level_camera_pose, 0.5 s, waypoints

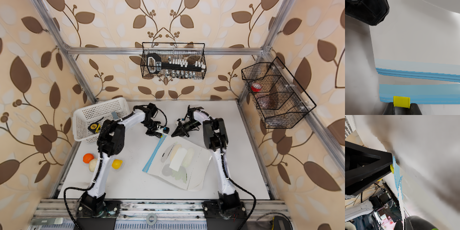R 0 840 512, -84 44 -31, 51 83 -23, 1. L -88 866 528, 42 90 -11, -40 7 -92, 14. Camera 882, 0 78 63, 100 1 0
R500710378416544469551583477001 L478716382542590489460507408014

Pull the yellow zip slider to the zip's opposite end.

R500710378416544469552583477000 L475716376543590488460507409009
